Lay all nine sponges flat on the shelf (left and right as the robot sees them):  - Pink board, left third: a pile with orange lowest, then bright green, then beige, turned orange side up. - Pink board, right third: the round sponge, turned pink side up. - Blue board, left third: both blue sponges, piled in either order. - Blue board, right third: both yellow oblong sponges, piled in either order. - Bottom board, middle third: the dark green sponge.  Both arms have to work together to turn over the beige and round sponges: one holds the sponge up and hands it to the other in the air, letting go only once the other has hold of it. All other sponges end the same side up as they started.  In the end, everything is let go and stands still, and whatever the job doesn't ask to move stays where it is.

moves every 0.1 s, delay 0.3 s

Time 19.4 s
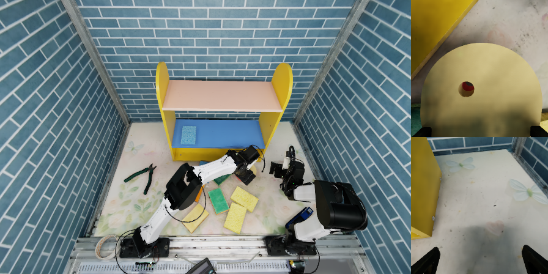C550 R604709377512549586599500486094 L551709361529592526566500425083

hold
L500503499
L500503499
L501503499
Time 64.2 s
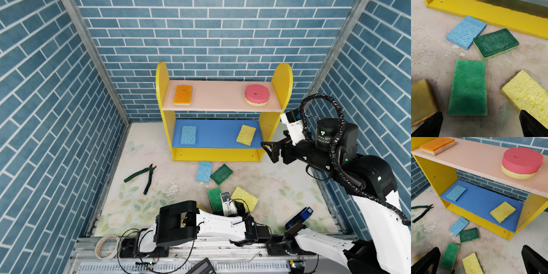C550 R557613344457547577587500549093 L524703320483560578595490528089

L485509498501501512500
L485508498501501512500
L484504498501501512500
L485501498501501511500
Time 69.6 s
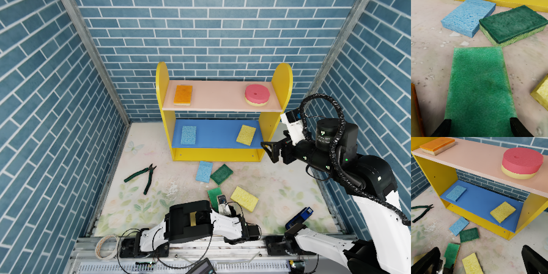C550 R557613344457547577587500549093 L519721324478557579596501527057

L496420504496510500490
L481421515497510503490
L473426523499508504490
L469434527501506505490
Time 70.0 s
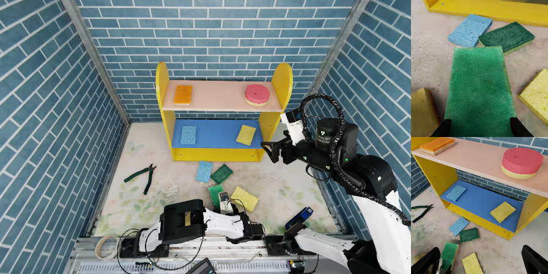C550 R557613344457547577587500549093 L520707324479557579597501525057

L470436527503506504490
L472435526504506503490
L473433525505506502490
L474432526507506502490
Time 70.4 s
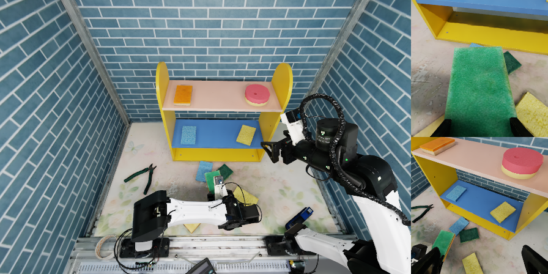C550 R557613344457547577587500549093 L513685331484558580598500519057

L477429526508507500490
L479424526510508498490
L479420526512508497490
L480419525514509494490
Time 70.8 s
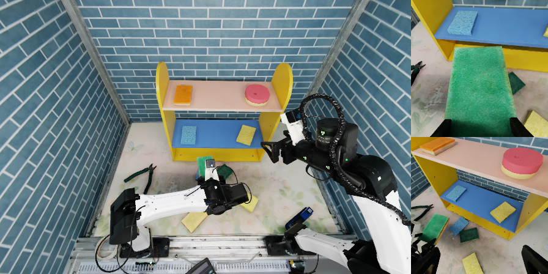C550 R557613344457547577587500549093 L504668340485554583599504516057

L481419524515509492490
L484428521513508492490
L489436518512508492490
L494449514509507491490
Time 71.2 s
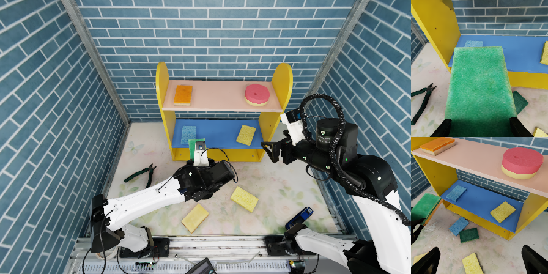C550 R557613344457547577587500549093 L494649348488547587599504511057

L496458510508506491490
L501466505506506490490
L505470501506506489490
L507473499505506488490
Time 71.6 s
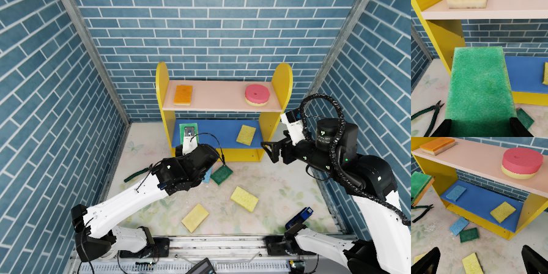C550 R557613344457547577587500549093 L486635355488539591599505510057

L507474498505505487490
L507475498505505487490
L507474498505505487490
L505477499505504488490
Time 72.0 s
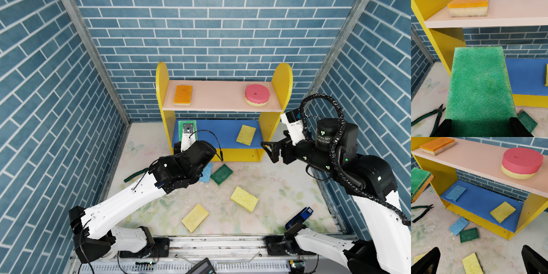C550 R557613344457547577587500549093 L486634356489538592599506509057

L504484499504503492490
L504494501501501496490
L504501501
L503504501
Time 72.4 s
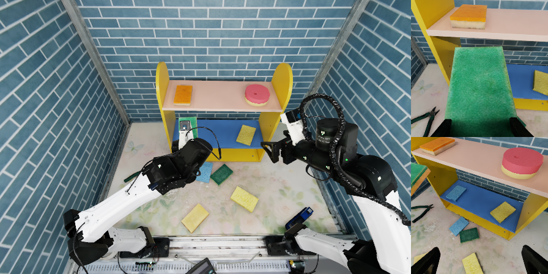C550 R557613344457547577587500549093 L487628355495535593600497506057

L502506501
L502506501
L501505501
L500504500
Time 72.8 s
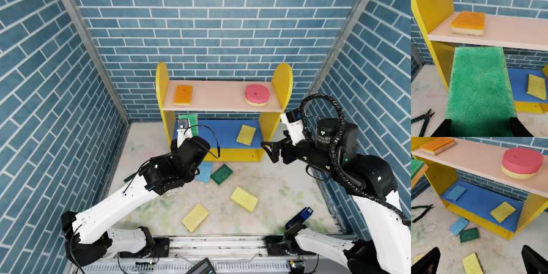C550 R557613344457547577587500549093 L487626355498534594600493505057

L499502499
L498501499
L498501499
hold
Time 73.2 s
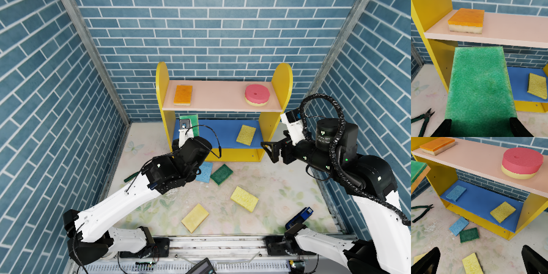C550 R557613344457547577587500549093 L488627356497535594600494505057

hold
hold
hold
R497505499499495496500 L500488510502503499490
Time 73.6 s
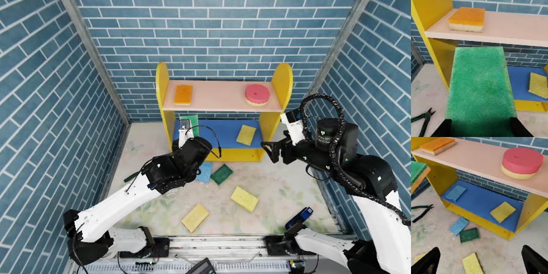C550 R557613344457547577587500549093 L488628356497535593600495505057

R493511498497489491500 L500476519504506499490
R493512498497489491500 L501473520505506498490
R491517495497486490500 L502468524505508500490
R489521491497484489500 L502469528505510503490
R489522490497484489500 L500471530504509505490
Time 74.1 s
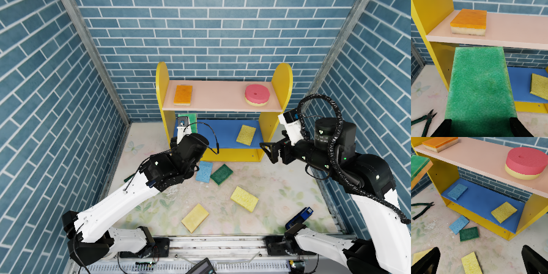C550 R556614344455549575585497553093 L486625359497535594600495505057

R485530490495482488500 L498473532503510505490
R483537490495480487500 L498474534501510505490
R484535491495482488500 L498480530500509504490
R481536489495480489500 L500482531499508504490
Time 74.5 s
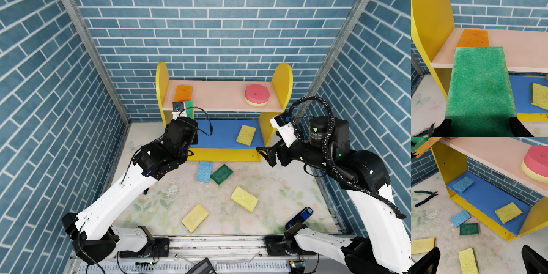C550 R553617343450553569577491563093 L483617367500533594600497501057

R479534488496478489500 L501486532498507503490
R482531489497481491500 L502487528498505502490
R480534489497479490500 L501492531497504501490
R477537489498476490500 L501494532496504501490
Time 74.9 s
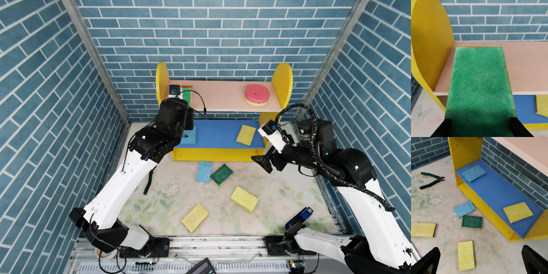C550 R549626341446561558564485575093 L480610378503533594600499497057

R473540489498473490500 L501498537497503501490
R471543489499472490500 L501506537496502502490
R479530491500479493500 L504510523497503502490
R479529490500479494500 L505510517498503502490
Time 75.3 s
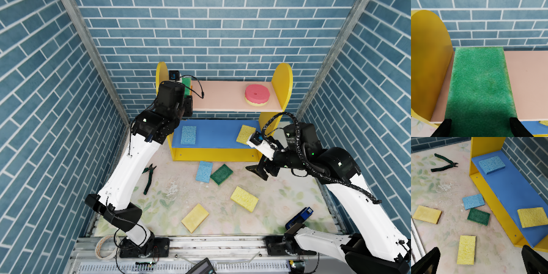C550 R543636338442568545546482587093 L478606389503535594600499497057

R478530490500478494500 L503508514499503501490
R482527490498482495500 L502503512
R481533489497481494500 L502506513
R479534488498479494500 L503506511
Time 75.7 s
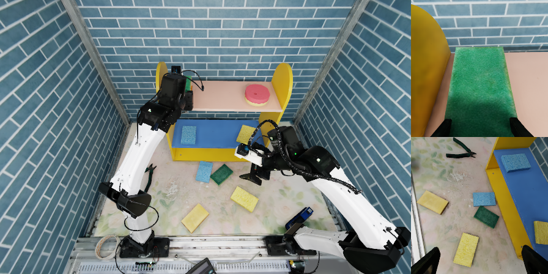C550 R537646336439573533525479594093 L478609397503539592600500497057

R483529488498482495500 L503503508
R481533488497481494500 L503500507
R480535488497479494500 L503494505503502500490
R483531488496482496500 L502492504503502499490
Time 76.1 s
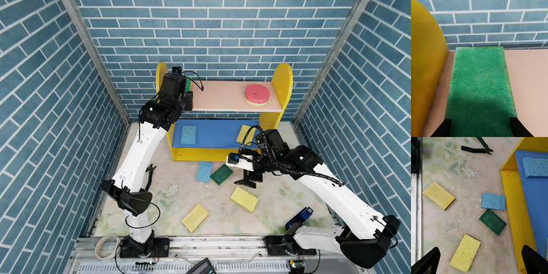C550 R531654334439577522507478597093 L478613399502541591600501497057

R483536486495481495500 L502492504503502499490
R483537485495480495500 L502494504503502499490
R485531484496482496500 L502495504503501500490
R484536484495481495500 L502496504503501500538
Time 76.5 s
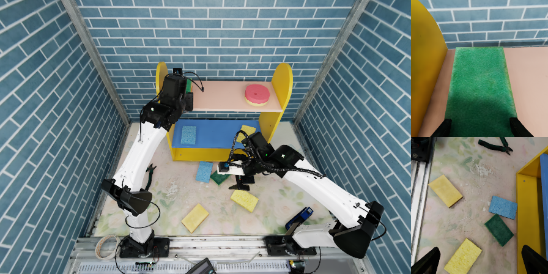C550 R525663333441580511490479597093 L478613399503542591600501497057

R483538483494480494500 L502497503502500500538
R487532484494483495500 L501499503501500500526
R487534483493483495500 L500501502
R487532483494482496500 L500502501
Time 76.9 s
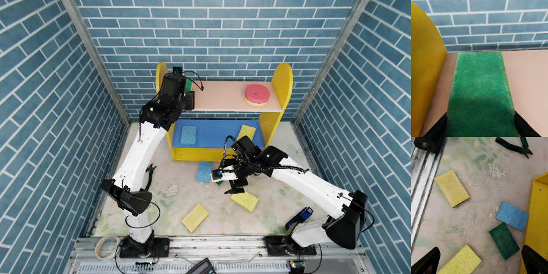C550 R519672331444583501473481594093 L479612400504539592600501495080

R485535482493481496500 L500493492500500497500
R484538481492481495500 L501483483501499493500
R485535482493482495500 L506475473503502486500
R484530483493482497500 L509469465504504479500
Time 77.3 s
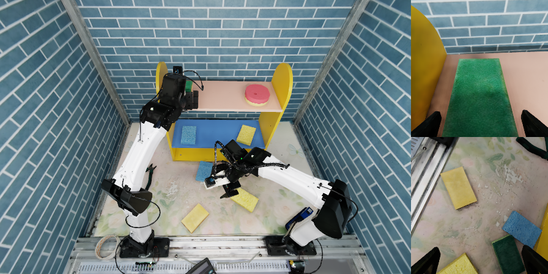C550 R514682329448585490458485589093 L479612401504539592600501495093

R485523485494484498500 L517472458502509476500
R488521486494485498500 L522472454502512474500
R491520485493487498500 L524480457499515474500
R492521484492488497500 L523490460495517475500
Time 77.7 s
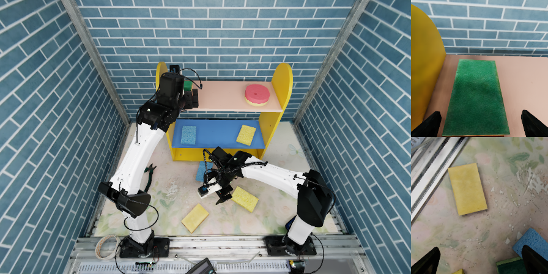C550 R508694326456587479443491581093 L480608396509537592599490494093

R495519484492490497500 L518500465491517476500
R496517485492492497500 L515507468488517477500
R499512485493494498500 L508511470486516478500
R499510486493495498500 L504512471485514479500
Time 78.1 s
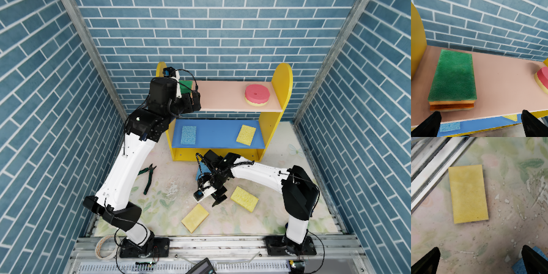C550 R503700325460587473434493575093 L486604385529534589593468482093

R501509486493495498500 L503513470484513479500
R502511486493496497500 L504514469483513478500
R503511486493496496500 L504515469481512478500
R503511485493496496500 L504515469481511479500
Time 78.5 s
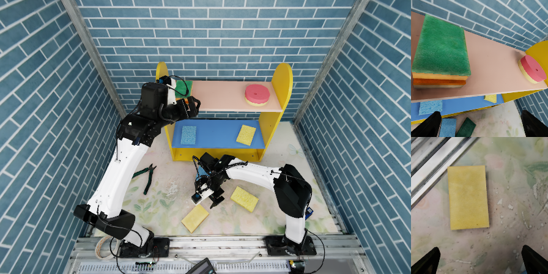C550 R501704324461587471430493572093 L487610379546540579582448478093

R504509486493497496500 L506515468481510479500
R505506487493497497500 L506517467480508479500
R506504488493498497500 L507514467481506480500
R507503488493498497500 L508509470483505481500
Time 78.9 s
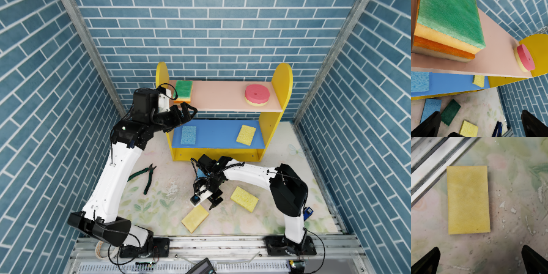C550 R500707323462587469429494570093 L486617373560543567569430483093

R507503488493498497500 L508504474487504484500
R507503488493498497500 L507501477490503487500
R507503489493499496500 L506500479492503490500
R507502491495499496500 L505500481494502492500
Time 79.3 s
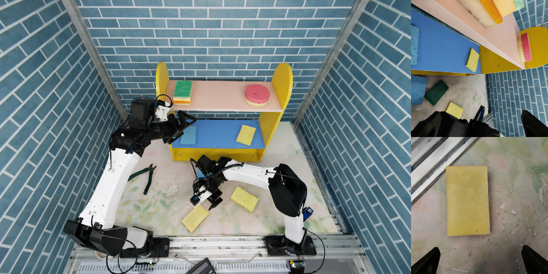C550 R500707323462587469428494570093 L488625366570544556556417496093

R505501494496499497500 L505500482495502493500
R503499496 L504499485496502494500
R501500498 L504499486496502495500
L504500485496502495500
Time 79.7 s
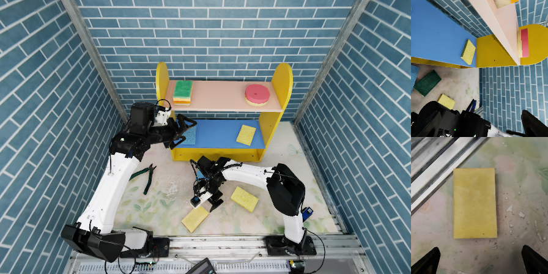C550 R501708321465586464428499569093 L489626363574542552549413501093

L505502483495502495500
L504501484496502495500
L503498487497502496500
L502497489498502497500
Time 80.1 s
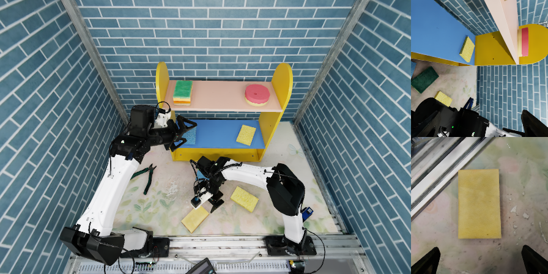C550 R501708320466586463427501568093 L489627361575541551546411504093

L502497490498502498500
L502497490
L502498490
L501498491
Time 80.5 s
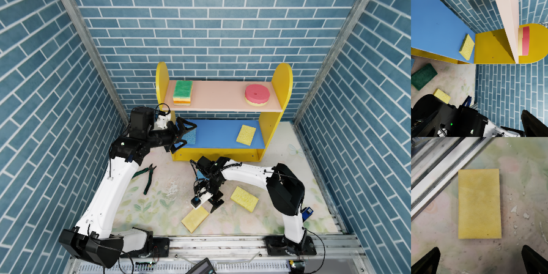C550 R501708320466586462427501568093 L490628360576541550544410506093

L501499492
L501502495
L501504498
L501506499
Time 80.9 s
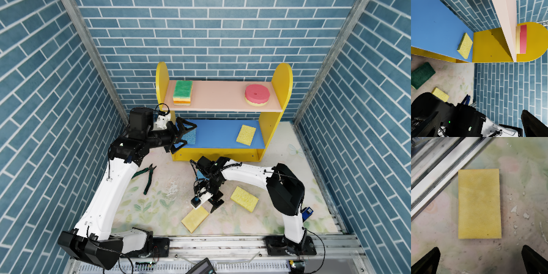C550 R501708320466586462427501568093 L490626359577539549543410505093

L501505500
L500504501
L500502501
hold
